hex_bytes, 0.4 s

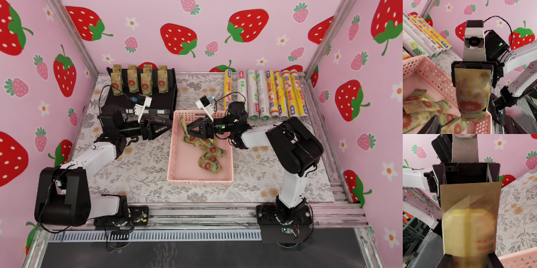R -57 690 431, -99 -2 -16, -13 66 74, 32. L -130 662 439, 98 7 21, 20 -64 -75, 63. Camera 889, -1 86 51, 100 1 0

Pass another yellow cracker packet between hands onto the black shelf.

8078047FF7F78017FCAE58057FF8007F6802803510
